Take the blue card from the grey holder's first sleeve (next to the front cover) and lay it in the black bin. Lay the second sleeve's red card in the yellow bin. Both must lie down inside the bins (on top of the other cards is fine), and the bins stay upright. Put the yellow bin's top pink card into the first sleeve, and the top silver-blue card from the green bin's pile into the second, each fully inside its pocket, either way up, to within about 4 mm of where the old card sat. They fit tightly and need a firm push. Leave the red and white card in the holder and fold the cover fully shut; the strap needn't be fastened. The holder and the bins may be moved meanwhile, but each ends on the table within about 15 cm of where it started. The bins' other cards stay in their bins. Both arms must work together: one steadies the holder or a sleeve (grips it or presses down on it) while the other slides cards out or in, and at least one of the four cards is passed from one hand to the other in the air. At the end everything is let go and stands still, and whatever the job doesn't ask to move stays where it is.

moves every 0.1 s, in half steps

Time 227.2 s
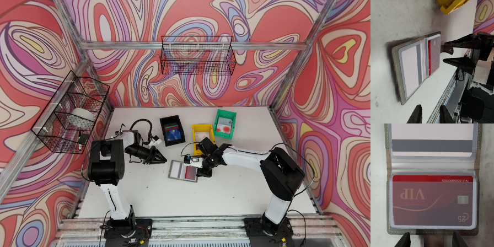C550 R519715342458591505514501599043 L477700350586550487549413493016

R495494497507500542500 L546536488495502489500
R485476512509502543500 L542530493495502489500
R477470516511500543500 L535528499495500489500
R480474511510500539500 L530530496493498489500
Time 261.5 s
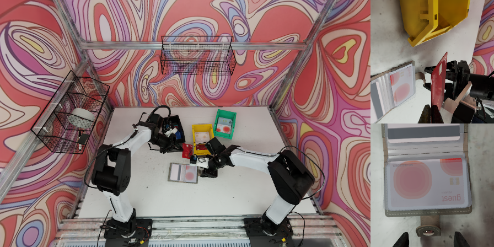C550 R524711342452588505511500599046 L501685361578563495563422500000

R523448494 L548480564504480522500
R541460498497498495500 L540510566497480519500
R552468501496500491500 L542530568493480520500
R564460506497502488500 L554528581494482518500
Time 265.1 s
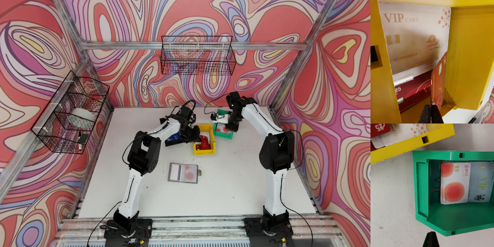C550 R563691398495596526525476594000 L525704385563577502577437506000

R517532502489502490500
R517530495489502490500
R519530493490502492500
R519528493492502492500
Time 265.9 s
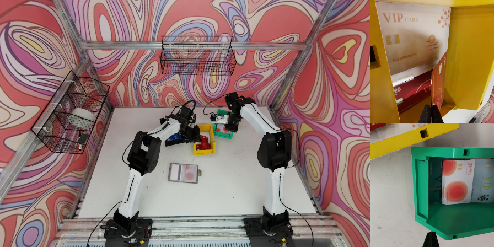C550 R564694399498597523525478594000 L525704385564577502577436506000

R509512496
R506502498
hold
hold
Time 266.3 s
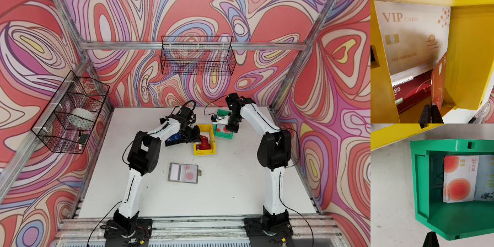C550 R565695398499598522526479594000 L525704385564577502577436506000

hold
hold
L499498498498500501516
L499498498498500501516
L498500499499500502513
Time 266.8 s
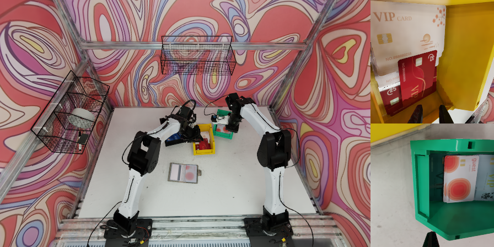C550 R565695398499598522526479594000 L525703385565576502576435505015

L494508500
L496508499
L496508499
L496506501
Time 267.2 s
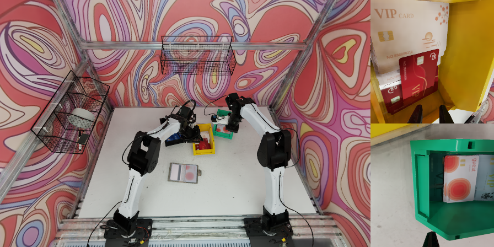C550 R565695398499598522526479594000 L525703385564577501576436506015

L497506503
L495476505500500494500
L495446505502500485500
L486420504504500484500
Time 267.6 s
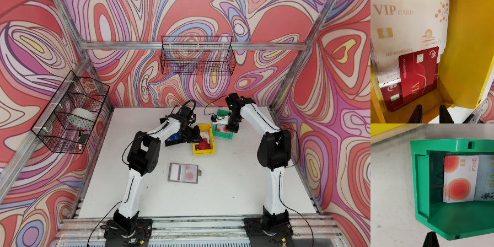C550 R565695398499598522526479594000 L525702384564577500577436507015

L474396503504500483500
L467380509508500483500
R499508504 L460370504514498474510
R499518511498500501500 L455368495521500468510
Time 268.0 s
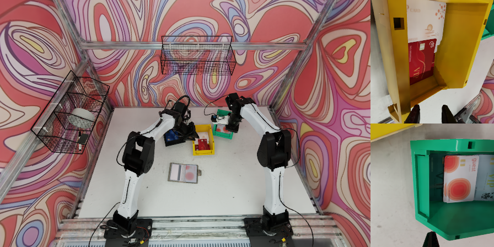C550 R565695398499598522526479594000 L517693383565576499575435513022

R496526516496500501500 L452376483520500464505
R495534522494502502500 L448396476522498457514
R494534526 L448416474526494450514
R497524521499502502500 L461434477525496454508
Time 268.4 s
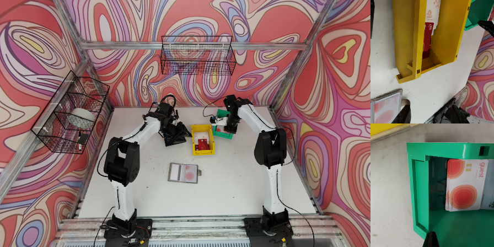C550 R564701400499598518526482595000 L507685377573568504567428517038

R498522517497502505500 L463426487530494449514
R498524517497502505500 L464414491535494445514
R500522516 L466420488533494450507
R501530512497502505500 L460414488534494450514
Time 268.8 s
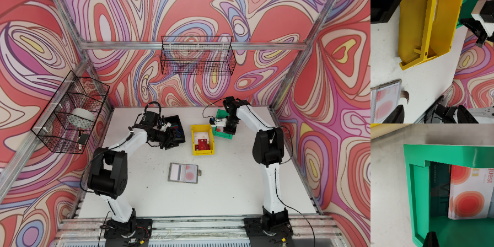C550 R564705401499599515526486596000 L496682371583554514551416520054

R499530513497502505500 L457410486536494447514
R499530513497502505500 L462420481533496452508
R501524510 L455418479533496452514
R500520506 L452414475536496449514
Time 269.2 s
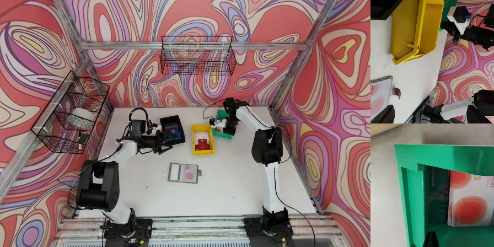C550 R564708401498599514526487596000 L489679367589539524535409520070

R500510506 L456420474536498456507
R504506501 L451418469536498456514
R509506494497500505500 L450412466540500455514
R510506491 L454420465537500461508
